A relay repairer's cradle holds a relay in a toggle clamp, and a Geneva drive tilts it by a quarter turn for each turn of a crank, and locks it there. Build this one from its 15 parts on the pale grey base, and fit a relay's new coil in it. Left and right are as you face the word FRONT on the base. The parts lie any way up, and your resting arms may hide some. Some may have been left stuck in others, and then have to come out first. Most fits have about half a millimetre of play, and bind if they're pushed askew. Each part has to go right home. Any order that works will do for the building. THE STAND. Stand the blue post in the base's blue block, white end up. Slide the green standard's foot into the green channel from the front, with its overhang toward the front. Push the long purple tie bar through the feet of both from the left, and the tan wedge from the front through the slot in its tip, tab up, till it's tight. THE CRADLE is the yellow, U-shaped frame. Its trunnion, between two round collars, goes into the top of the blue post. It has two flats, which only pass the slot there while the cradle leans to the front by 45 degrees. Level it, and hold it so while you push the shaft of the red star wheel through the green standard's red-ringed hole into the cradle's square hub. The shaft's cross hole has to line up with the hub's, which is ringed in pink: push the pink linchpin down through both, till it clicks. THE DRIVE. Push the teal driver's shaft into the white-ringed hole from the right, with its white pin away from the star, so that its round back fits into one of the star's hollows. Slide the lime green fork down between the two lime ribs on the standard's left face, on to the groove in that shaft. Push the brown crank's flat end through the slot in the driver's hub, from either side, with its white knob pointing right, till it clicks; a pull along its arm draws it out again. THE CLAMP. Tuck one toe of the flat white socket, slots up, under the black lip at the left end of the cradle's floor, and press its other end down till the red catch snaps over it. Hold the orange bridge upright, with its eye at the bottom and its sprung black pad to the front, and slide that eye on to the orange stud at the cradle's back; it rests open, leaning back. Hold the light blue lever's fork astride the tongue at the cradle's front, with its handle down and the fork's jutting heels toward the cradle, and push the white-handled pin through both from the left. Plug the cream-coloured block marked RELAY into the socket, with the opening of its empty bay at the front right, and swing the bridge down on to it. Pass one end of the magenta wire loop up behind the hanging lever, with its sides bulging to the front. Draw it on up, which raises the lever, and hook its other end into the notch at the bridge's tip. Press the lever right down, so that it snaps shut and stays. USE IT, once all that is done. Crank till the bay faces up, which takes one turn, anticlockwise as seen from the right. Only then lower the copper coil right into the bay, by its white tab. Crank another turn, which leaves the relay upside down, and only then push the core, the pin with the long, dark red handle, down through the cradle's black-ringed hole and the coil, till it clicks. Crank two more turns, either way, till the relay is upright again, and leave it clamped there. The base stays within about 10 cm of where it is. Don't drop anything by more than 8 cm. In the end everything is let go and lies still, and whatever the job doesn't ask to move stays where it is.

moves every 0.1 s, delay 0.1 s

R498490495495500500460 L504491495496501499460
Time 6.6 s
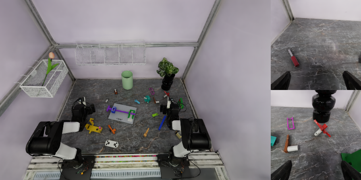C551 R566705378506542590600495495091 L400699377482543588598503518090

R495481489491501501460 L508481490491502498460
R490459480487501501460 L514461480486504497460
R484444474484500502479 L519448474483505496478
R481447463477500502489 L522453462476506495488
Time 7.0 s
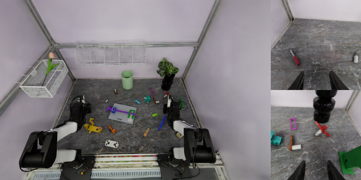C551 R564695375505547588600496497036 L402689375484546587599503516037

R481460452470500502500 L522468452468506495500
R481473444464501502500 L522480445463506496500
R483477439462501502500 L521482441462506496500
R484474438463501501500 L520479439463506496500
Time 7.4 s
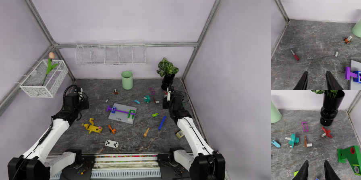C551 R556672367500561580600499501031 L409669368493561579600500509030

R486471437465501501500 L518474438464505497500
R486478446468501500500 L516479447468504498500
R488484454471501500500 L514485455471503499500
R495496465479502499500 L507499465478502499500
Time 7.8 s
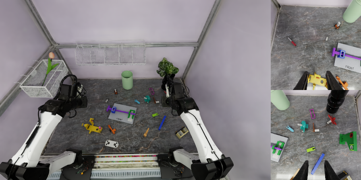C551 R549658355496579562600502504031 L416655357500579561600498502030

R501503475486503499500 L501505474485500500500
R504506481491502499500 L498508481490500500500
R503502489495502499500 L499504489494499500500
R502499494 L499501493
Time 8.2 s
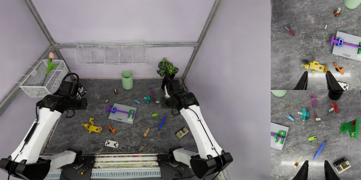C551 R548658349497587550600502502031 L418656351501587550600498501030

R501497496 L500499496
R501496498 L500498498
R500497500 L500498500
hold
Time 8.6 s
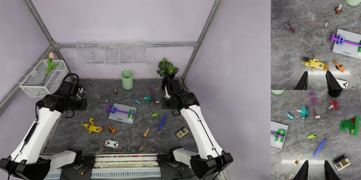C551 R549658347498587548600502501031 L417656349501588548600498502030

hold
hold
hold
hold
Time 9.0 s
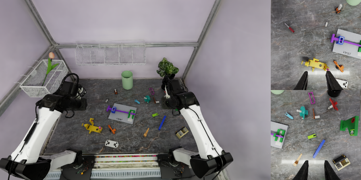C551 R549657347498588548600502501031 L417656349501588547600498502030

R487503504502497500500 L501497499498496498537
R475507507504494501500 L501496498495491496537
R465515509505491501500 L503498500493487495520
R463523510505491502500 L504504500492486494500
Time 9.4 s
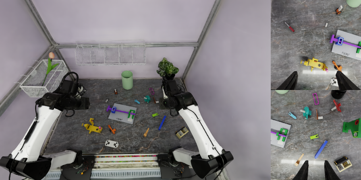C551 R544658347496587549600501506031 L418655350501589546600496507066

R463526510505491502500 L504509500491485494500
R473518511505494503500 L502508499493488495500
R472518512506494503500 L504510502494488495500
R469520512506494503500 L507513504494487494500
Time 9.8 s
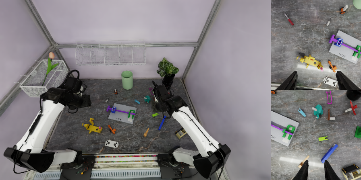C551 R533666348490586550599502517031 L419657351500592539598491520067

R462526509505491503500 L509516507493486494500
R470521509504493503500 L507514506494489495500
R471520510505493503500 L508515508494488494500
R468520510506492504500 L509517509495487494500
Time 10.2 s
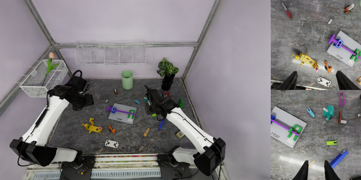C551 R524673349484585551596502526031 L421662353500595533594489532067

R462525509506490503500 L512521513494486493500
R470521508505492503500 L510518511496489495500
R469519509505492503500 L511521512496488495500
R467519508506491504500 L511523513496487494500
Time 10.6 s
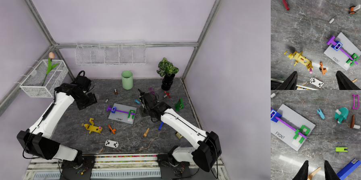C551 R514680350479583551594503535031 L423667356502596527589486544067

R461524507505488504500 L513530515494486494500
R469521505504490503500 L510528512494489495500
R467520506504489503500 L511529511494489495500
R463520505505488504500 L512529510494488494500
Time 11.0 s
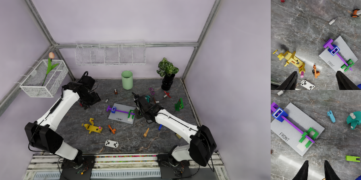C551 R505687351473582551591503542031 L427674361504597523582483555067

R458525504505486504500 L513533512492486494500
R467522502503489504500 L510530508493489495500
R467520503504489504500 L510529508493488495500
R464519504505488505500 L511528509493488494500
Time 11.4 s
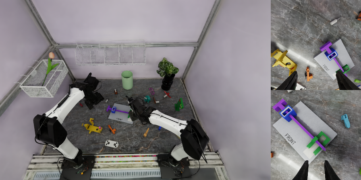C551 R495694352468581550586503551031 L430682365507598518574483565067

R459524503505486504500 L513531511492486494500
R468522502503489503500 L511527508493489495500
R468520502503489504500 L510522509494488495500
R466519503504488504500 L509519511494487494500
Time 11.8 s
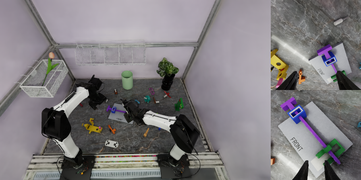C551 R486701353462579548581503559031 L433691367510599512564484575067

R461522502504487504500 L509521513493486494500
R466517502504488504500 L507520510494489495500
R469511503504489505500 L506519506493488495500
R471505505505491505500 L506516506493488495500
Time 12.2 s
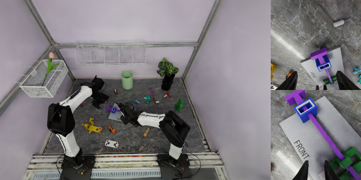C551 R478711352459579545575502566031 L436697371515599509555484582067

R472506505504491504500 L505516506493488495500
R476508503503492503500 L503516505493489496500
R482506502502493503500 L501513501493491497500
R487501502502495503500 L501511501493490496500
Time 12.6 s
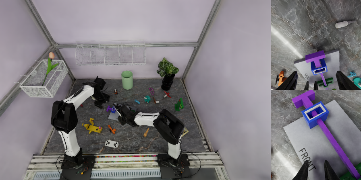C551 R472714354456578544571501570031 L439701374518598506546486588067

R490498501502496503500 L500511500493490496500
R491496501502496503500 L500512499492489496500
R492497500502496503500 L500513499491489496500
R493498501502496503500 L500511499492490497500
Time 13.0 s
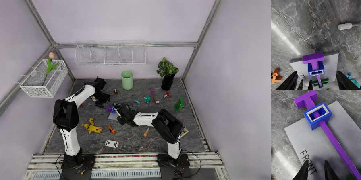C551 R471715354455578544571501571031 L440703375522598503537489592067

R493498500501497503500 L498510496491489497500
R495499500501497502500 L496510493489488497500
R497501499 L496508493490490497500
R499502499 L496507492492493499500
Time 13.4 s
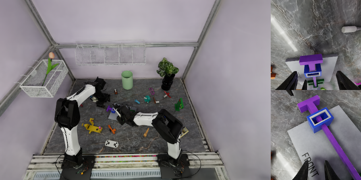C551 R469714354452576544569502573031 L441705375525597501527492596067

R500502499 L496506491493496500500
R501502499 L497505491494498500500
R502502499 L497505491494499500500
R502502499 L496505491495499500500
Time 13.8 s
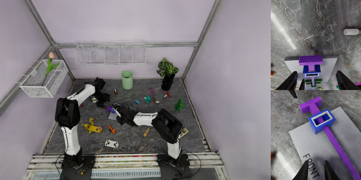C551 R469714354451575544568502573031 L441705375526596500524494597067

R502502499 L496505493495499501500
R502502499 L497504495497499501500
R502502499 L498503496
R502502499 L499501498
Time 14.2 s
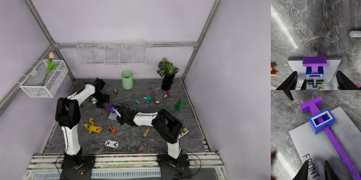C551 R469714354451575544568502573031 L440706374526596496523498597067

R502502499
R502502499
R502501500
hold
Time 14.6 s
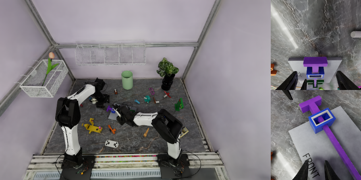C551 R469714354451576543568502573031 L440706373526596496523498597067

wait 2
R500503501 L503510500
R500506501 L505518501501501501500
R500506501 L506519502
R500508501 L507518504
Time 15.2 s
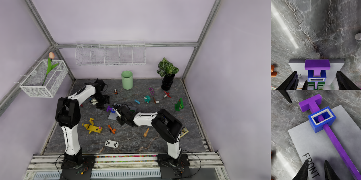C551 R469715354452576543568502573031 L440709372526597495522499597067

R500506502 L508517505
R499505502 L508514504
R500505501 L507513504
R501506500500500500500 L506511503
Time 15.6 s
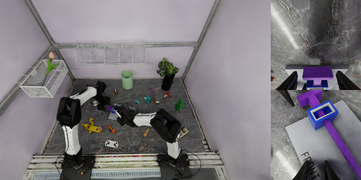C551 R470717354452577543568502573031 L441713372526596495522499597067

R502506500 L505508503
R503508498498500498500 L504506503
R505511497498500497500 L503504503
R505511497497500497500 L503504503
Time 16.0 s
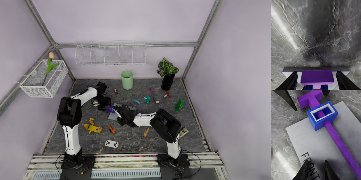C551 R469717354451576543568502573031 L441715372526596496522498597067

R506512496497500496500 L503504502
R507514495496500495500 L503504502
R507514495496500495500 L503503502
R507514495496500495500 L502502501
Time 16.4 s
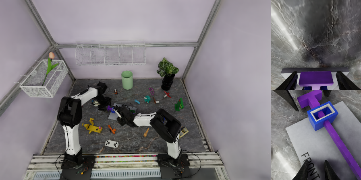C551 R469717354451576543568502573031 L442716373526597496523498597067

R507514495496500495500
R507514495496500495500
R507514495496500495500
R507513495496500495500
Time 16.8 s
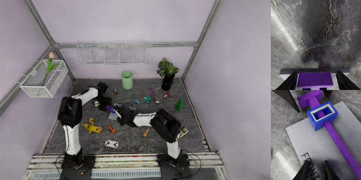C551 R469717354451576543568502573031 L442716373525597497523497597067

R508513495496500495500
R508513495497500496500
R508513495497500496500
R508513495497500496500
R508513495497500496500
R508513495497500496500
R508513495497500496500
R508513495497500496500 L500500500499500500495
R508513495497500496500 L500500500499500500495
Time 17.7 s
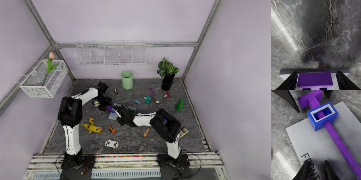C551 R469717354451576543568502573031 L442716373525597497523497597066

R508513495497500496500 L500500500499501500494
R508513495497500496500 L500499500500501500494
R508513495497500496500 L500498501500500500494
R508513495497500496500 L500498501500500500494
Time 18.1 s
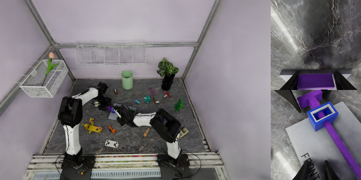C551 R469717354451576543568502573031 L442716373525597496523498597058

R508513495497500496500 L500498501500500500494
R508513495497500496500 L500498501501500500494
R508513495497500496500 L500499502501500499494
R508513495497500496500 L501499503501500499494
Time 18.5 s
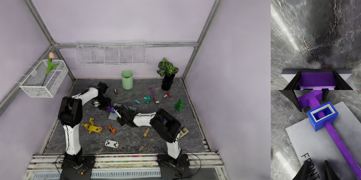C551 R469717354451576543568502573031 L442716372525597495523499597050

R508513495497500496500 L501499503502500499495
R508513495497500496500 L500499503502500500495
R508513495497500496500 L500499503502500500507
R508513495497500496500 L501499503
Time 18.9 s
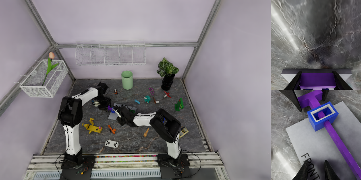C551 R469717354451576543568502573031 L442716372525597495523500597050

R508513495497500496500 L501499503
R508513495497500496500 L501499502
R508513495497500496500
R508513495497500496500
R508513495497500496500
R508513495497500496500
R508513495497500496500 L493500501500501500500
R508513495497500496500 L487500500499501501500
R508513495497500496500 L482501501
R508513495497500496500 L479500502
R508513495497500496500 L473500504
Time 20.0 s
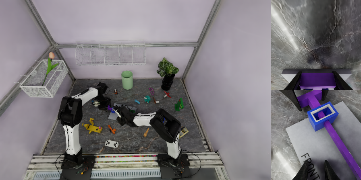C551 R469717354451576543568502573031 L441716372525597495523499597050

R508513495497500496500 L471500504
R508513495497500496500 L468500506
R508513495497500496500 L465500507
R508513495497500496500 L462500508498502501500
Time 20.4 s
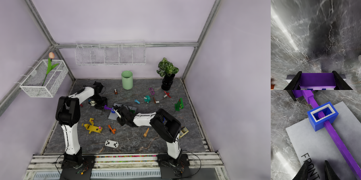C551 R469717354451576543568502573031 L433716374525597496523499597050

R508513495497500496500 L459500508498502501500
R508513495497500496500 L458500508498502501500
R508513495497500496500 L458500507
R508513495497500496500 L458501507497501502500
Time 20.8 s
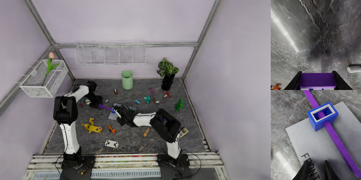C551 R469717354451576543568502573031 L423716377526597495524498597050

R508513495497500496500 L456501507498501502500
R508513495497500496500 L452501508498500504500
R508513495497500496500 L451502507499500504500
R508513495497500496500 L455502506499500506500
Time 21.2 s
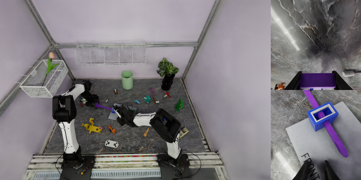C551 R469717354451576543568502573031 L415715380529595494524499597050

R508513495497500496500 L458502505499500506500
R508513495497500496500 L463503505499501506500
R508513495497500496500 L464503504499500506500
R508513495497500496500 L462503503499500506500
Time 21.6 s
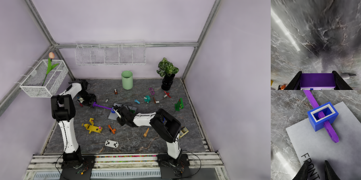C551 R469717354451576543568502573031 L410715381530595493525500597050

R508513495497500495500 L460503504500499507500
R508513495497500496500 L459503505501499508500
R508513495497500496500 L458504505501499508500
R508513495497500496500 L459504505501499508500
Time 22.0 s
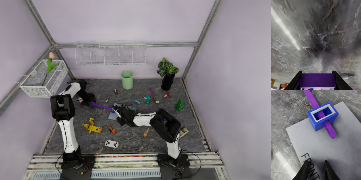C551 R469717354451576543568502573031 L408715382532594492525500597050

R508513495497500495500 L458504505501499509500
R508513495497500496500 L463504504501499509500
R508513495497500496500 L468504503501499509500
R509513495497500495500 L475505502500500507500
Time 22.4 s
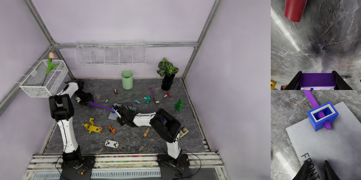C551 R469717354451576543568502573031 L403715383530595494524499597050

R508513495497500495500 L480504501499500506500
R508513495497500496500 L481504500499500506500
R508513495497500496500 L481504500499500506500
R508513495497500496500 L482504499499500505500
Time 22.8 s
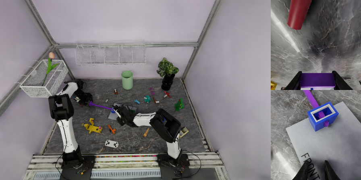C551 R469717354451576543568502573031 L402715383529595494524499597050

R508513495497500496500 L483504499499500505500
R508513495497500496500 L488504499499500504500
R508513495497500495500 L505503496
R508513495497500495500 L517502496497501496500
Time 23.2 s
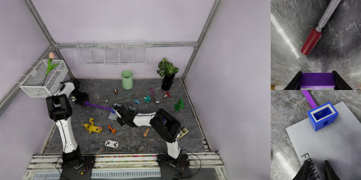C551 R469717354451576543568502573031 L392716385520598497523499597050

R508513495497500495500 L520499496498501494500
R508513495497500496500 L517498496498500494500
R508513495497500496500 L511499495498499494500
R508513495497500495500 L511499494498499494500
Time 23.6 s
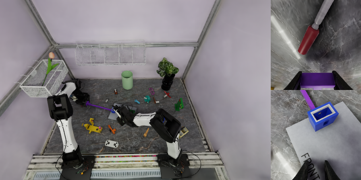C551 R469717354451576543568502573031 L393716385519598496525499597050

R509513495497500495500 L511499494498499494500
R508513495497500496500 L511499495498499494500
R508513495497500496500 L511499495498499495500
R508513495497500495500 L511498495498499495500
R508513495497500495500 L510498496498500495500
R508513495497500496500 L510497497499500495500
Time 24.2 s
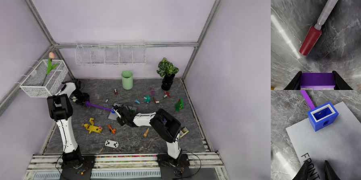C551 R469717354451576543568502573031 L393717384519598495524500597050

R508513495497500496500 L510497497499500496500
R508513495497500496500 L510497497499500496500
R508513495497500495500 L510497497499500496500
R506502498498501497500 L503498499499501498490
R503491501500501499500 L495498500499501500490
R507486497 L494498500
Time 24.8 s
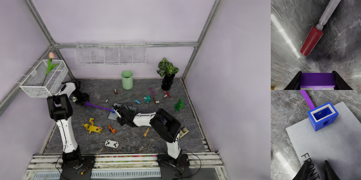C551 R469717354452576543568502573031 L393717384520598495524500597050

R511481493499501499500 L492497501499501499490
R522474490497503498500 L491497502499501498490
R532468490496504499500 L489496503499500497490
R538464498496506501500 L488497503
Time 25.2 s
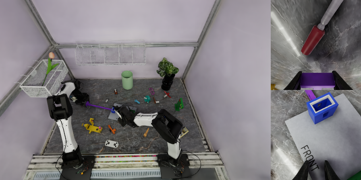C551 R474717351456581539568501573031 L394716384524597494522501597050

R539461507497508503500 L483498504
R539462513497510504500 L480497505501501503490
R539466512497510504500 L480497506502501504490
R539468511497509503500 L480497505502501505490
